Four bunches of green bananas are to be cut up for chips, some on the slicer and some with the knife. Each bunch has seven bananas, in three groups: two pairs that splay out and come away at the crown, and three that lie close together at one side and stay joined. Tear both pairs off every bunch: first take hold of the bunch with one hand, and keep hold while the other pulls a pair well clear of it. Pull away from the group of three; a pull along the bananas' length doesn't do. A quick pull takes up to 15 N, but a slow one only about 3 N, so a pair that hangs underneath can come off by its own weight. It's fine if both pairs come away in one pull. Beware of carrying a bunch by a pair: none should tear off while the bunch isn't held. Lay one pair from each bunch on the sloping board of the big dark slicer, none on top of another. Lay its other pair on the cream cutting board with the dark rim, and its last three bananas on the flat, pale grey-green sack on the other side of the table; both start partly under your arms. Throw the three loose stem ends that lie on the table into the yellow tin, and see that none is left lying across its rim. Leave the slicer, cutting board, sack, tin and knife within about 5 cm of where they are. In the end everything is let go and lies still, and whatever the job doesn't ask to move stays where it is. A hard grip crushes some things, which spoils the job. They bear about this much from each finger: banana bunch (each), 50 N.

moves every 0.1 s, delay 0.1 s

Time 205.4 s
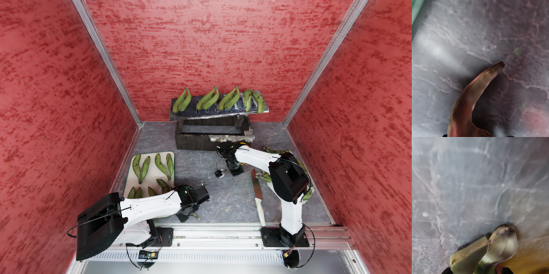C550 R546696344523596512463498593030 L480698289497600505574499567035

R500506496497499499486 L498503499500500500486
R500506495497500499489 L498503499500500500486
R500505495497500499490 L498502499500500500493
R501505496497500499494 L498502499500500500493
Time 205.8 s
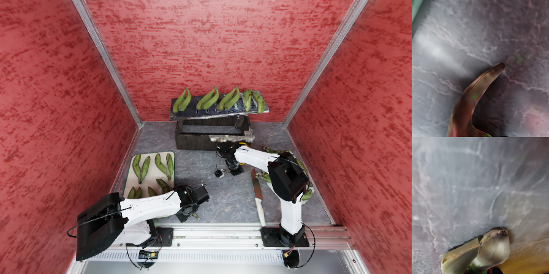C550 R546697345524596513463497593017 L480698289498600505574498567026

R502504496498500499494 L498502499499500501493
R502491496498500499494 L498489499
R502478496 L498477498
R502464496 L498462498
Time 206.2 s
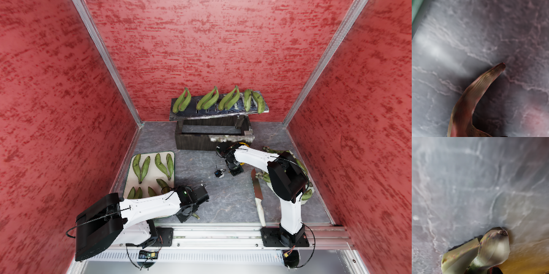C550 R546696345525596512463498593017 L479698289498600505574498567026

R501451497 L499450499
R499457500 L500459500
R499466500502500502490 L497475498
R500475499503500502490 L493489495
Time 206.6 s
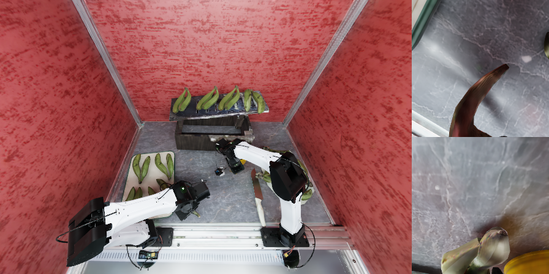C550 R547690344528596508462503593017 L480688289499600506574497567025

R498477501504500503490 L496492497
R496477504505500504490 L499492499
R496477505505500505490 L501492500
R495479505505500505490 L502492501
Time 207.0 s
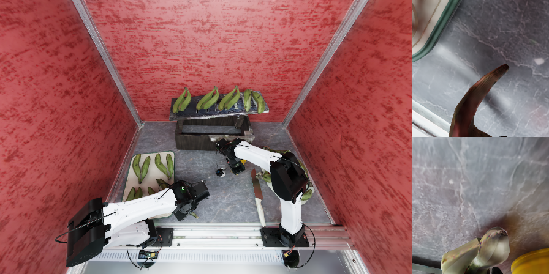C550 R548689342529595506462506593017 L478687288496600504574500567025

R496484504504500504490 L503494501
R498493502 L502496501
L501498500
R500503499
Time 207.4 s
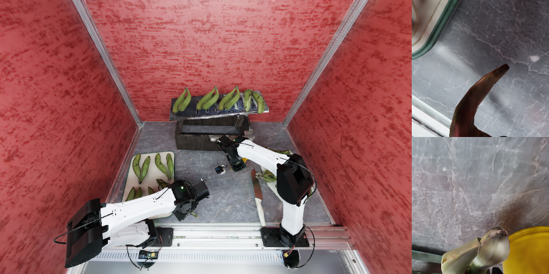C550 R546683344525596511462499593017 L479685289497600504574500567025

R500503500
R500503500
R500503500
R500503500
R500503500
R501503500
R501503500
R501503500
R501497498500503503490
R502491496500505508490
R503481494500508514490
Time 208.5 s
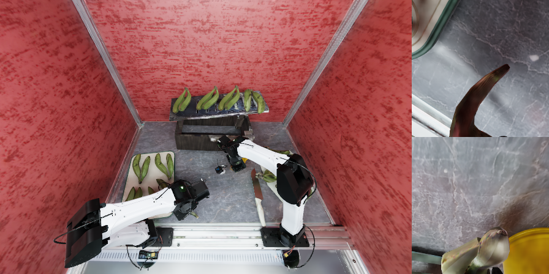C550 R546683344524596511462499593017 L479685289497600504574500567025

R504471492501511519490
R503462493503512523490
R502460493503513525490
R501463496502513526490
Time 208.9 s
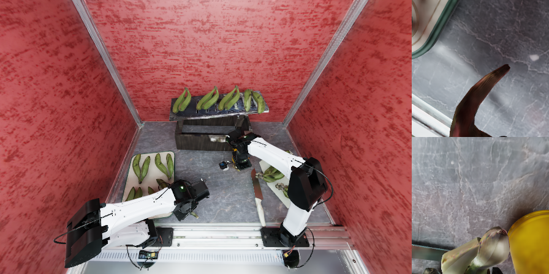C550 R549676342509599509472494596017 L479685288497600504574500567025

R500465499501513526490
R499467503500513526490
R498467506500513527490
R496467511500512528490
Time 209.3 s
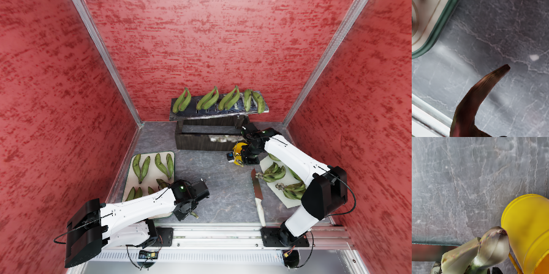C550 R552666343487599510488489599017 L479685288497600504574500567025

R495464516501512529490
R493464522503511529490
R493465525503511529490
R492469528503511530490
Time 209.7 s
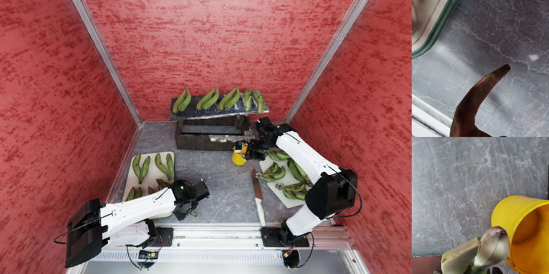C550 R555660347468594510503490599017 L479685288497600504574499567025

R492473532504511530490
R493480534503510530490
R493485536503510530490
R494490536502509530490
